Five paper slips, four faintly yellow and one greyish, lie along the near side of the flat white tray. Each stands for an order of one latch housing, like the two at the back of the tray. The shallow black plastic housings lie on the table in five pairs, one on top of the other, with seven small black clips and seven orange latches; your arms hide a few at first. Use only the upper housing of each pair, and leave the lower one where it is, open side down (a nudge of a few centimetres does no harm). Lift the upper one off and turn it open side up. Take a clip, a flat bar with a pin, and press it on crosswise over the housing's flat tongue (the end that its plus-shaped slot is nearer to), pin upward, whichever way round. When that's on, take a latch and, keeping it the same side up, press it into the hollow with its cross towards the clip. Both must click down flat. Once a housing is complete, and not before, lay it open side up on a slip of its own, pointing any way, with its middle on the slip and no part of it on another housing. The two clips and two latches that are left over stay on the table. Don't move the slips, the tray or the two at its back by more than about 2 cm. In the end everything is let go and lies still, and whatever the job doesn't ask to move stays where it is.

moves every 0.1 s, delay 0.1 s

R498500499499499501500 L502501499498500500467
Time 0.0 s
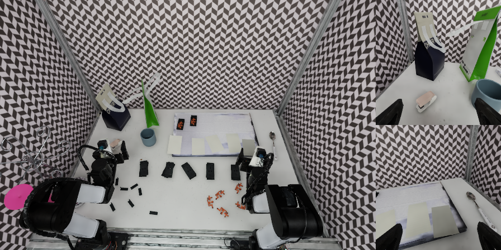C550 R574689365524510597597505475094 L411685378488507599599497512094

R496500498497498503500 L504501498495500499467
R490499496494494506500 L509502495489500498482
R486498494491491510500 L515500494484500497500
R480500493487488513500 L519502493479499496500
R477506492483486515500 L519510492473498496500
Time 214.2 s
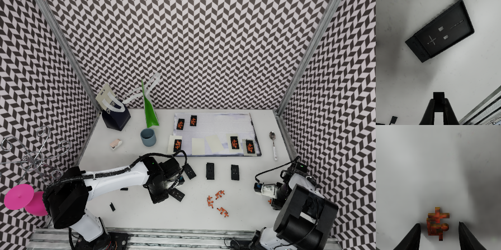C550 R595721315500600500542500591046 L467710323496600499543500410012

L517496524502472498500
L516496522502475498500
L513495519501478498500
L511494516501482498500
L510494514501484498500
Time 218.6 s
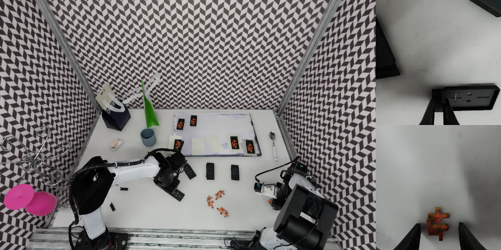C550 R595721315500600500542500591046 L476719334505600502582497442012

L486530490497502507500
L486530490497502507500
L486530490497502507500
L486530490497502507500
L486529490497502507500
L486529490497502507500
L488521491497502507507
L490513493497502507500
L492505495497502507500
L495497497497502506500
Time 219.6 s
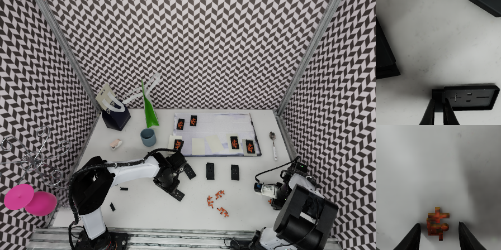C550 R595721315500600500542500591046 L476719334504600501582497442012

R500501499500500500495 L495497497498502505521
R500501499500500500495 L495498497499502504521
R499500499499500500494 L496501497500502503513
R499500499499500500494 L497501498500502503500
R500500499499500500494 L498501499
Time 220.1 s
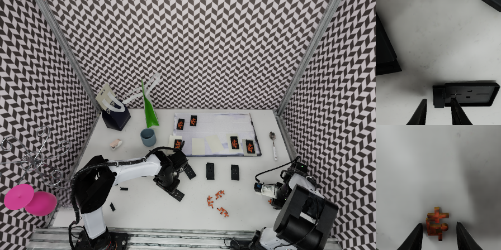C550 R595721315500600500542500591039 L475718334501600499582498442032

R500500499499500500494 L498501500
R500500499499500500494 L499502500
R500500499499500500494 L499502499
R500500499499500500494
R500500499499500500494
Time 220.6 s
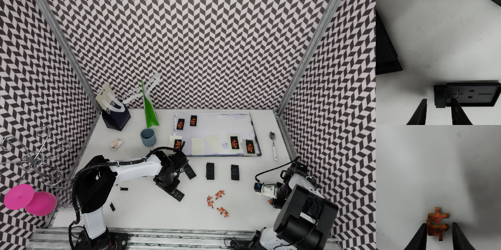C550 R595721315500600500542500591028 L475719334499600499581500442032

R500500499499500500494
R500500499499500500494
R500500499499500500495
R500500499499500500495
R500496499499500500507 L500497500
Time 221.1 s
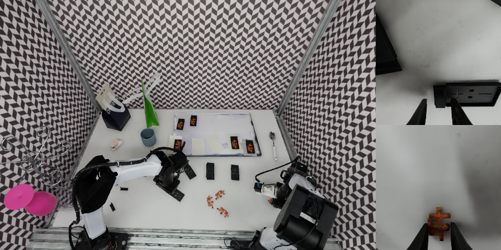C550 R595721315500600500542500591025 L475719334499600499581501441032

R500492499 L500493500
R500480499 L500482500
R500468500 L501471501
R498458504 L498462501
R494454505503500498500 L493458500
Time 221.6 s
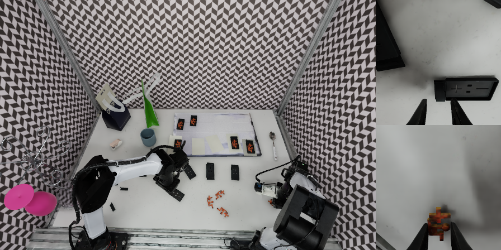C550 R594717314498600497542503591025 L475715334498600498581501441032

R480463502502501498500 L480463499
R468474502501502499500 L470470500
R459485502500504499500 L461482501
R457491502501506499500 L454492501
R459495501501508499500 L456498500
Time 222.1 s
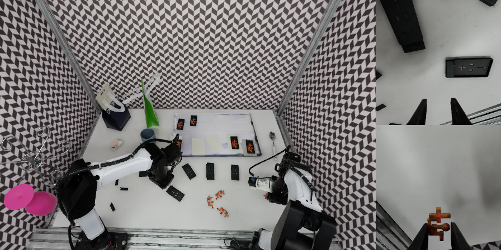C550 R584708317500600499539501592025 L467706334499600499581501441032

R459497501501509499500 L458498501
R460497504502510499500 L458498502
R458497505503510499500 L457497503502501498500
R470496504503510500500 L468497503503502497500
R469496505504510500500 L472497504503502497500
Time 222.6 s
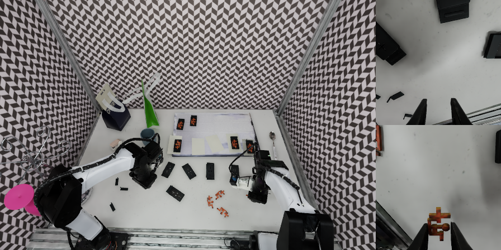C550 R566708318501600496540503592025 L450707335497600497582501442032

R466496506504509500500 L472499504503502497500
R457497508504508500500 L468499503503502498500
R467497508504508500500 L474498503503501498500
R467497512504509501500 L480498502503502498500
R463494516506509501500 L482498503503502498500
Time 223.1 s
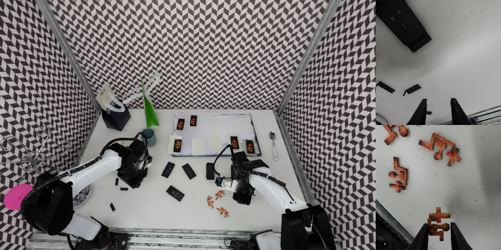C550 R553710317502600494543504590025 L438707336497600497581500442032

R455494518507508502500 L479499502502501498500
R463494517507507502500 L483498502502500498500
R463494517507509502500 L489498501503501498500
R459494517507509503500 L493498500503501498500
R451494517507507503500 L492498500502500498500
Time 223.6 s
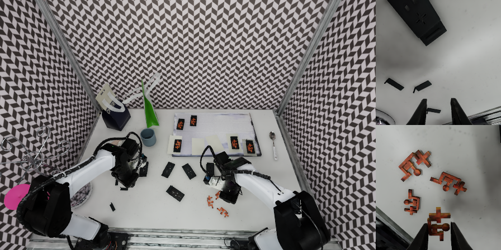C550 R540710319504600494547503588025 L432708336497600497580500441032

R460494516506507503500 L493497501502499498500
R460494516506507503500 L495497501503499498500
R457494515506507504500 L498497500502500498500
R449494514506506504500 L498497500502499498500
R459494513505506504500 L499498500502499498500
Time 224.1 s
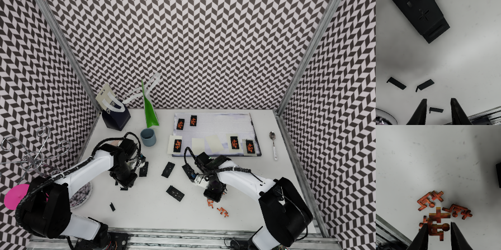C550 R525711321505600496549502587025 L431708337498600497580500440032

R459494514505507504500 L499498501502499498500
R456494513505507504500 L499498501502499498500
R448494513505505504500
R458494510504504504500
R460494510503505503500
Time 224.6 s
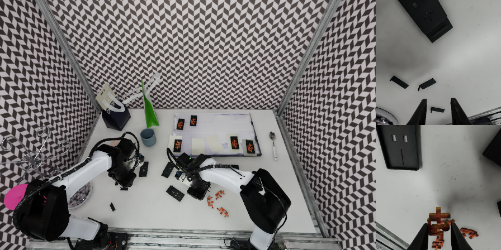C550 R509712324504600497552500586025 L430707337498600499580501441032

R462494509503506503500
R459494508503505503500
R465495505503504503500
R472494505502504503500
R476494506502504503500
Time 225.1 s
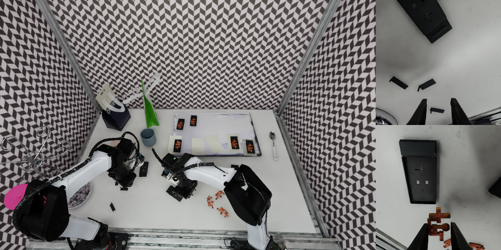C550 R497713326504600498555500584025 L430707337499600499580500441032

R477494506502503503500
R479494504502502503500
R480494503502502503500
R482493504502502503500
R482493504502502503500
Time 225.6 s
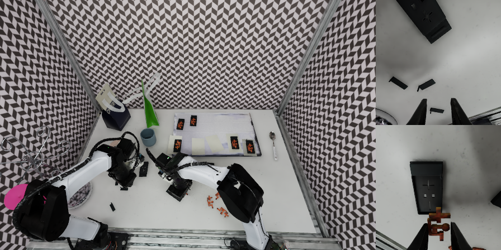C550 R491713327504600498556499583025 L430707337499600499580500441032

R483494504502502503500
R483494504502502503500
R486494503502501503500
R488494503502501503500
R490493503502501503500
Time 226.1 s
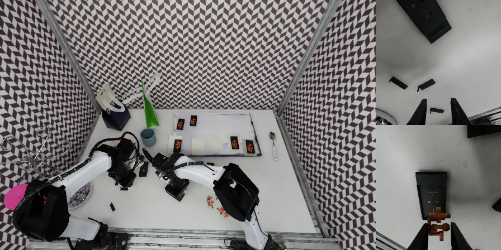C550 R489713327504600498557499582025 L430707337499600499580500441032

R490494503502501503500
R490494504503501503500
R490494504503501503500
R491494503502500503500
R493496503
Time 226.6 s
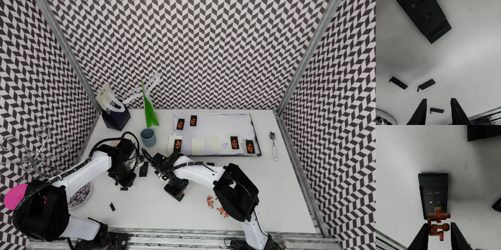C550 R487712327503600499558499582025 L430707337499600499580500441032

R496498502
R498500501
hold
hold
hold
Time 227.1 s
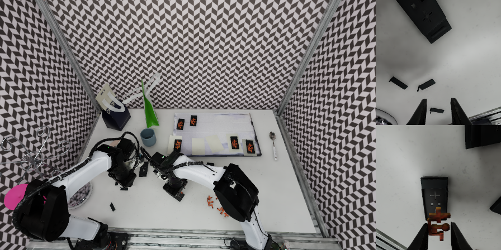C550 R486711328502600500558499582025 L430707337499600499580500441032

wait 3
R500503499
R500506498
R499510496
R500513495
R502513494
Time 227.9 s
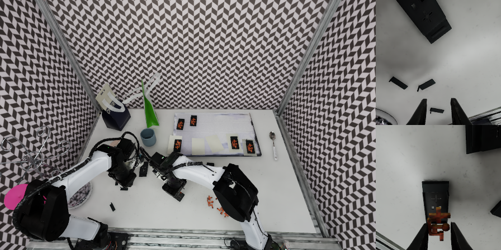C550 R485712328500600501557499582025 L430707337499600499580500441032

R503513496
R502512497
R502512498
R503513498
R503511498
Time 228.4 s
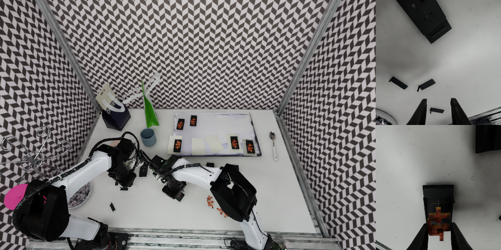C550 R485716328501600501557499582025 L430707337499600499580500441032

R504510497
R503507498
R504505497
R504504497
R504504497
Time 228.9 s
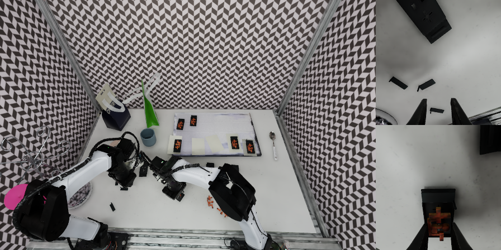C550 R485718328500600501557499582025 L430707337499600499580500441032

R504504497
R504504497
R504503497
R502502498
hold
hold
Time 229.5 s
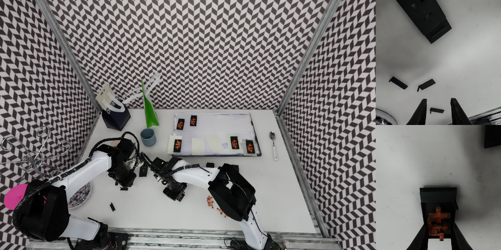C550 R485719327501600500558499582025 L430707337499600499580500441032

hold
R500499500500501500514
R500499500500501500510
R500499500500500500505
hold
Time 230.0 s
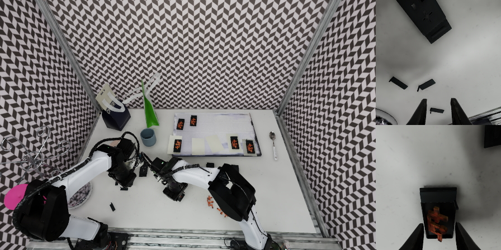C550 R485719327501600500558499581036 L430707337499600499580500441032

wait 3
R500496500
R500492500
R500483500
R499473500
R497471501
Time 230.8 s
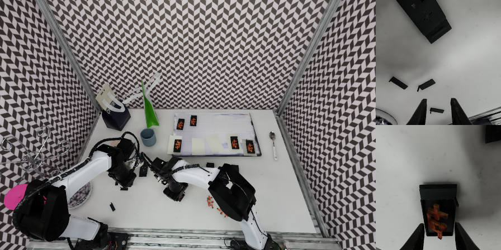C550 R486718327503600499558499581036 L430707337499600499580500441032

R498472501
R500478500501500502474
R500482500502500502474
R498483502502500503486
R497483502502500503500
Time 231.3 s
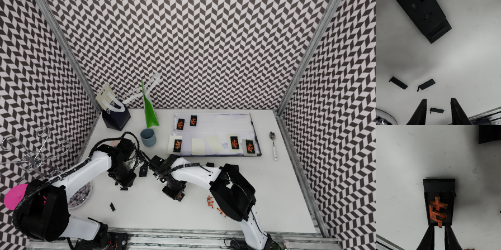C550 R486715326504600498558499582010 L430707337499600499580500441032

R497483503503500503500
R497483503503500504500
R497488503503500504500
R497496502502500503500
R499508501
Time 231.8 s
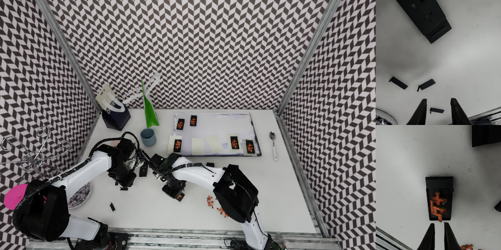C550 R486711327502600500558499582009 L430707337499600499580500441032

R499518501
R500523500
R501526500
R501525500
R501525500
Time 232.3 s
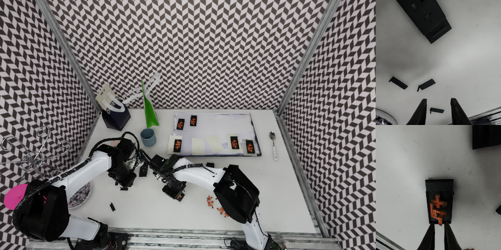C550 R485713327500600501558499582009 L430707337499600499580500441032

R502526499
R505529498498500497500
R507531496498500497500
R507531496498500497500
R507532496498500497500
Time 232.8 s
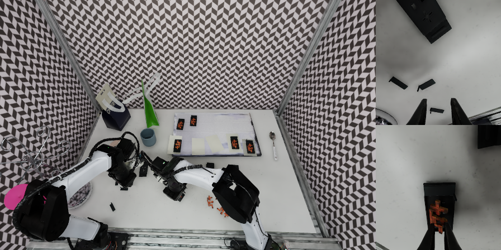C550 R486717326499600502558499582009 L430707337499600499580500441032

R506531497498500497500
R506532497498500497500
R507534496498500497500
R508534495498500497500
R509536495498500496500
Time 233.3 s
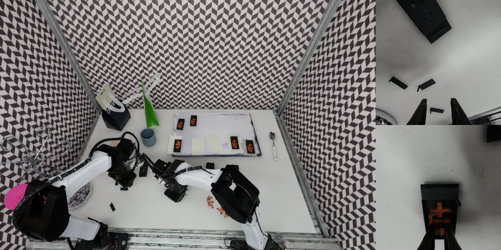C550 R486720326498600502558499582009 L430707337499600499580500441032

R509538494497500496500
R510541494497500495500
R511544493497500495500
R512546493496500494500
R512546493496500494500
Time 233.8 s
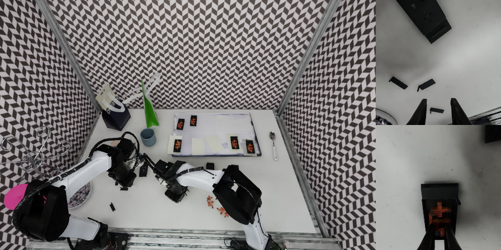C550 R486720326496600504558499582009 L430707337499600499580500441032

R512546493496500493500
R512546493496500493500
R512546493495500493500
R512546492495500493500
R512546492495500493500
R512546493495500493500
R512546493495500493500
R510534494495500493500
R508523495495500493500
R506512496495500493500
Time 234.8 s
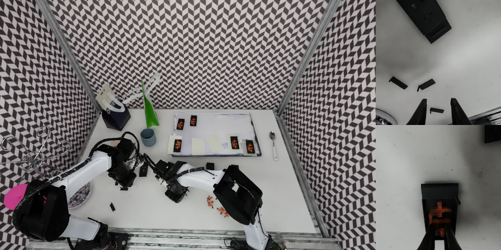C550 R486720326496600504558499582009 L430707337499600499580500441032

R505501498496500493500
R504499498496500494500
R503499499497500495500
R503498499497500496500
R503496499498500496500
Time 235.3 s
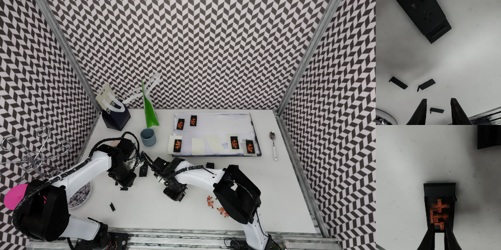C550 R485716327498600503558499582009 L430707337499600499580500441032

R502498500500500499500
R501500501501500502500
R501503501503500504500
R500503502504500507500
R498503504505500507500
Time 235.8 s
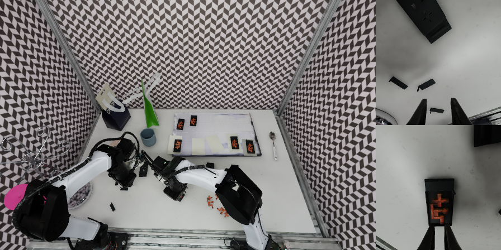C550 R486714326497600503558499582009 L430707337499600499580500441032

R496503505504500506500
R496504505503500504540
R498505504502500503540
R500505502501500502532
R500504502501500501511
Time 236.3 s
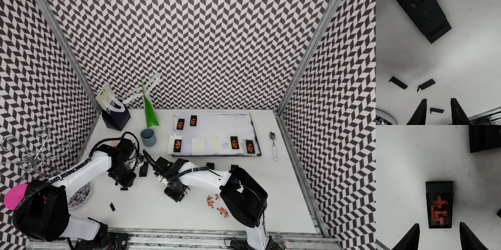C550 R485714327492599507558499582051 L430707337499600499580500441032

R500503502500500501506
R500502502
R501502501
R501502499
R501503499
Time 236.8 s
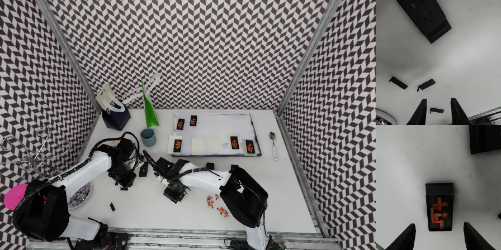C550 R485714327491599508558499582059 L430707337499600499580500441032

R500504499
R500507499
R500510500
R501512500
R500513500
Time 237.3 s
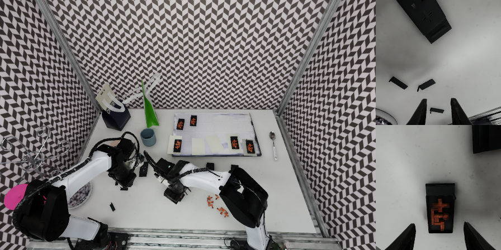C550 R485716327490599508557499582059 L430707337499600499580500441032

R500512500
R500513500
R500514500
R501515499
R501515499
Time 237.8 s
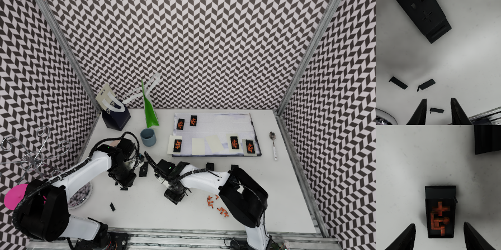C550 R485717327489599509557499582059 L430707337499600499580500441032

R502515499498500497500
R502514499498500497500
R502513499498500497500
R502513498498500497500
R503513498498500497500
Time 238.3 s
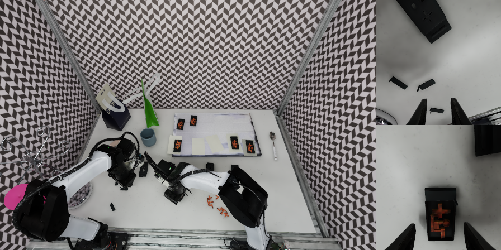C550 R484718327488599509557499582059 L430707337499600499580500441032

R503513498498500497500
R503511498498500497500
R502507499
R501502500
hold
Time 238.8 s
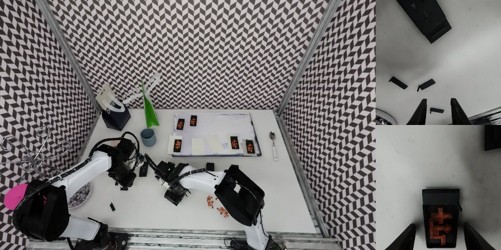C550 R485721327491599507557499582059 L430707337499600499580500441032

hold
R500500500500500500495
R500500500500500500495
R500500500500500500494
R500500500500500500494
R500500500500500500494
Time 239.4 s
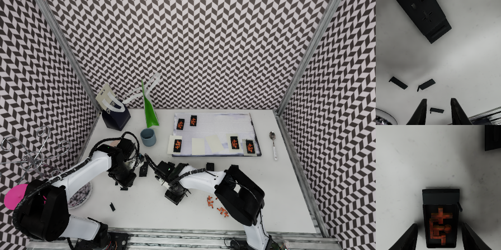C550 R485721327491599507557499582052 L430707337499600499580500441032

R500500500500500499494
R500500500500500500494
R500500500500500499494
R501500500500500499494
R501500500500500499494
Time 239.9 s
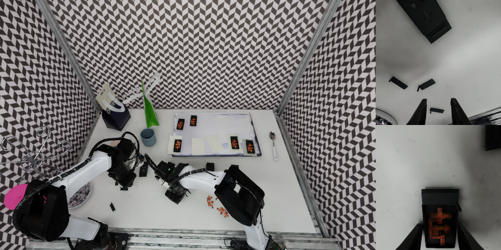C550 R485721327490599507557500582041 L430707337499600499580500441032

R501500501500500500494
R500500500500500500494
R500500500500500500495
R500500500500500500495
R500496500500500500507
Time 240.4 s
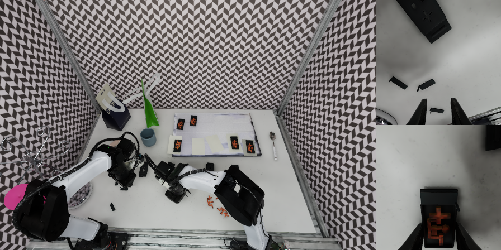C550 R485721327490599507557500582038 L430707337499600499580500441032

R500492500
R500479500
R499467501
R500456505501501501500
R502449508502502502500
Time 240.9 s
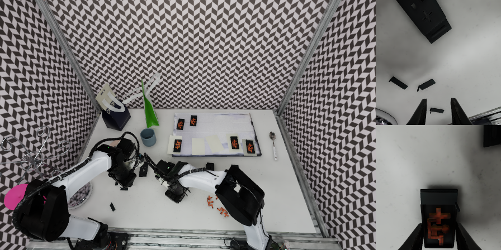C550 R485718326493600505557500582038 L430707337499600499580500441032

R511453516502505502500
R519459523502507503500
R526471530502509502500
R528480534502510502500
R524484532502509503500
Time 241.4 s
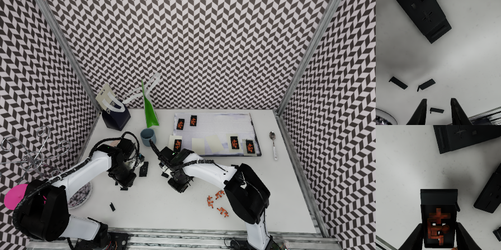C550 R491709334494600506564500577038 L430707337499600499580500441032

R522485534503508503500
R521486535503508503500
R521488538503509503500
R515491529503507502500
R517496528501507502500
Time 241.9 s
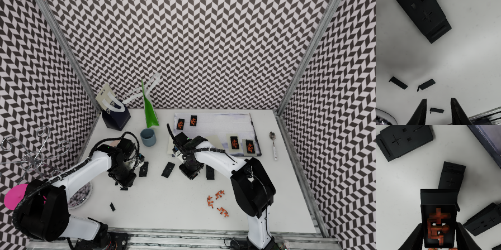C550 R502706348494599509575499567038 L430707337499600499580500441032

R518497529501507501500
R521496535501508501500
R516495529502507502500
R518495528502507502500
R519495529501508502500
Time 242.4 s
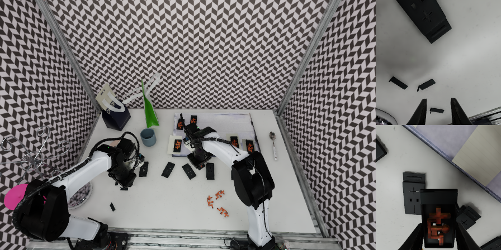C550 R512707360495600509582499557038 L430707337499600499580500441032

R521495535501509502500
R516496529501507502500
R519497528501507501500
R519496528501507501500
R521496534501509501500
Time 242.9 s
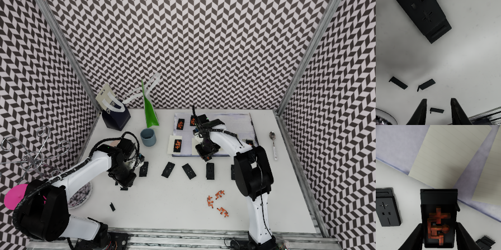C550 R521708371496599510588499547038 L430707337499600499580500441032

R516496526501507501500
R520496527501508501500
R521496527500509501500
R520496530501509501500
R522497530500509501500
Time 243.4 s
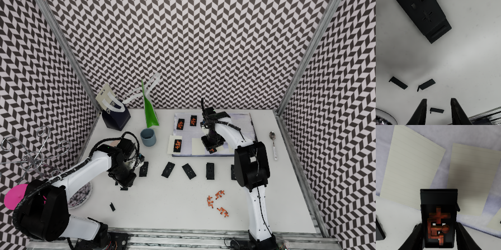C550 R529708383497599511592499538038 L430707337499600499580500441032

R521498525499509501500
R514497516499507501500
R509503509499505501500
R505507505499504501500
R502505504500503501500
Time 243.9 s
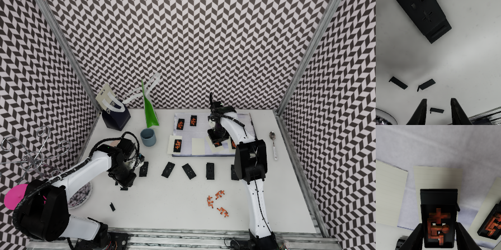C550 R537709391498599511595499531038 L430707337499600499580500441032

R499506505501503501500
R499505505502503501500
R499504505503503501500
R500507504502502501500
R500508503
